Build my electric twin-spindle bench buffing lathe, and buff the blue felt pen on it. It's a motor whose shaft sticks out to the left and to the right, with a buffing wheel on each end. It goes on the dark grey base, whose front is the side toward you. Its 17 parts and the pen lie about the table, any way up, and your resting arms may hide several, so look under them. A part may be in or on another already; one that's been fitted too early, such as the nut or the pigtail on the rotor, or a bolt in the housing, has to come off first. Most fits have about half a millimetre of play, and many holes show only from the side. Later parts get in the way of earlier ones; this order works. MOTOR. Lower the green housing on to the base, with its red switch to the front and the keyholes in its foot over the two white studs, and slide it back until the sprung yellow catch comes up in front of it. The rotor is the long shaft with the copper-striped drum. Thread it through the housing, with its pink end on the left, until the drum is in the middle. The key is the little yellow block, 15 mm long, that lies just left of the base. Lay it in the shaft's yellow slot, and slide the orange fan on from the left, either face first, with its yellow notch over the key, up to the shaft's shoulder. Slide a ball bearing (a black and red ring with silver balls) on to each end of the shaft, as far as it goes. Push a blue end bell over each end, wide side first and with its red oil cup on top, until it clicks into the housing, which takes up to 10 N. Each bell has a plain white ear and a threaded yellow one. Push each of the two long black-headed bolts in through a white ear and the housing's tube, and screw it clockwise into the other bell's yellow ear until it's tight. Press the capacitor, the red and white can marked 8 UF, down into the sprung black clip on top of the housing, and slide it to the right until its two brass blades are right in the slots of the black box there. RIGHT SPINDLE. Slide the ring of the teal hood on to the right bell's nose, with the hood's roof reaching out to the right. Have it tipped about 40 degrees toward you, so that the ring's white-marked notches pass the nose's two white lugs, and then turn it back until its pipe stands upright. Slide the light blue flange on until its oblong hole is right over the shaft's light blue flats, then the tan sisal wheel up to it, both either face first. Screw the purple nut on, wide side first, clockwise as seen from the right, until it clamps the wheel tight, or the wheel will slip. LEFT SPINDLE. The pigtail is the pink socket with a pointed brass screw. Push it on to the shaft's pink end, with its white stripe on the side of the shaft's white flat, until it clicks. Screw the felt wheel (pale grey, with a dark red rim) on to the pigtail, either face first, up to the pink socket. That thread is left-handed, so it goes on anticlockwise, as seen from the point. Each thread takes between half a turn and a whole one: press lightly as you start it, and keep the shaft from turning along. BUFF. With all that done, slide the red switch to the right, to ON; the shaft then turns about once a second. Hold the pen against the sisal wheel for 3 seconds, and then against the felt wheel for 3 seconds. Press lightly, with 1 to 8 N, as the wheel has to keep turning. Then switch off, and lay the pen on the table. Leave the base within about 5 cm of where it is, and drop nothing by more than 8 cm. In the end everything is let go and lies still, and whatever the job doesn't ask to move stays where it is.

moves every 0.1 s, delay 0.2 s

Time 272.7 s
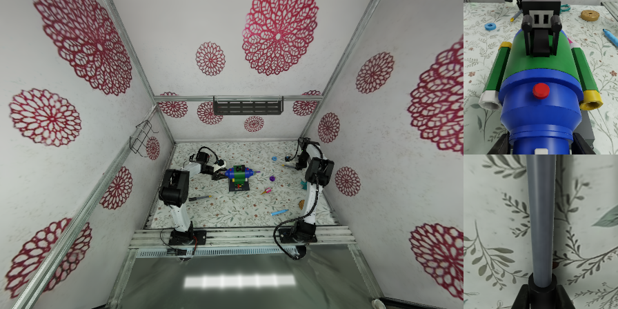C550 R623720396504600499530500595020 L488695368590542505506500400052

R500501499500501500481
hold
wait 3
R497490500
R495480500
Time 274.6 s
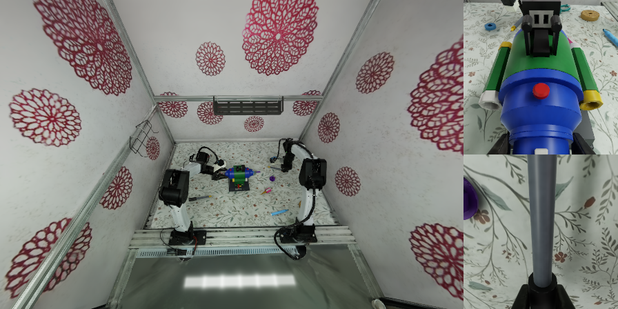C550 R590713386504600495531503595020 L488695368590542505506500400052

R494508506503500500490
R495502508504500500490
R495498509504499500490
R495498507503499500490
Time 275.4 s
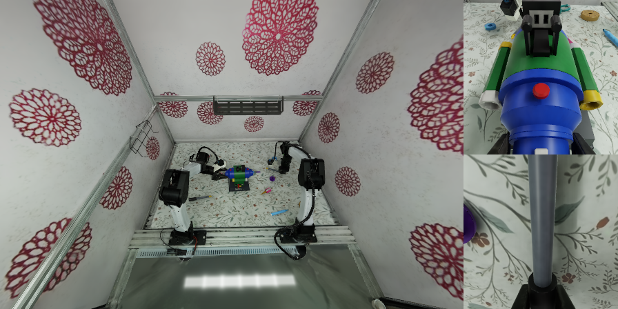C550 R588717386504600497533502595020 L488695368590542505506500400052

R498498503
R500498502
R500498502
R500498502
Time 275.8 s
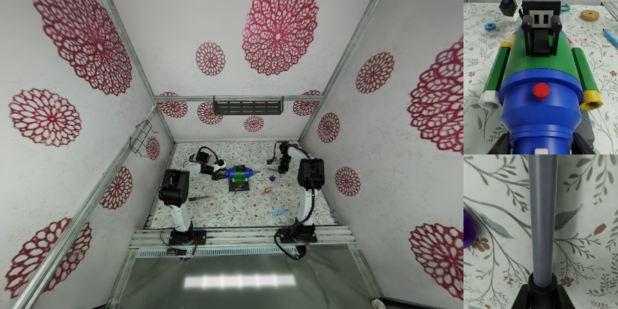C550 R587717387504600498532501595020 L488695368590542505506500400052

R500498502
R500498502
R500498502
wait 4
R500502500
R500505500
R500507500
R500509500
R500512499
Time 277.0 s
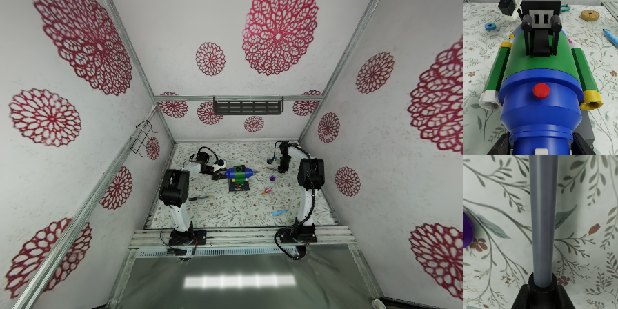C550 R587717387504600499532500595020 L488695368590542505506500400052

R500514497
R500514495
R501514493
R500512493497500500490
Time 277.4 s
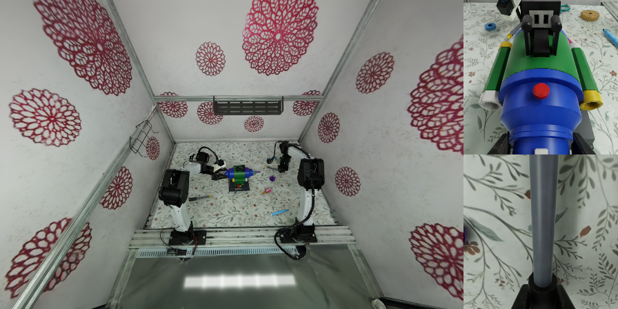C550 R587717389504600501532498595020 L488695368590542505506500400052

R500512494497500500490
R500511493497500500490
R500511493497500500490
R500510494497500500490
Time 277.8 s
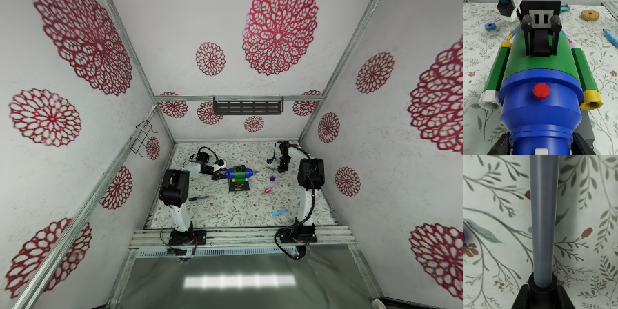C550 R587718388504600501532498595020 L488695368590542505506500400052

R500506497
R500505499
R500505498
R500505498
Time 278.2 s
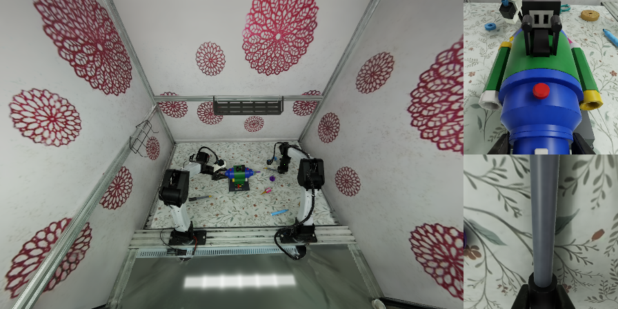C550 R587719387504600500532499595020 L488695368590542505506500400052

R500504498
R500503499
R500502499
hold
hold
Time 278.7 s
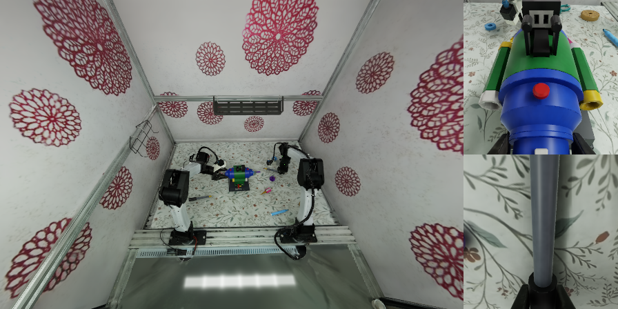C550 R587720387504600499532500595020 L488695368590542505506500400052

hold
R500500500500500500519
R500500500500500500519
R500500500500500500517
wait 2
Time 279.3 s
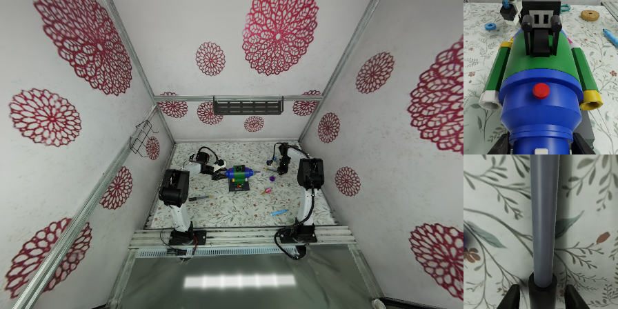C550 R587720387504600499532500595038 L488695368590542505506500400052

hold
R500500498499500500500
R500500496
R498490498499499501500
R495480500500498503500
R494475503503497508500
R494472506506497513500
R498475503509496521500
R503474502512496527500
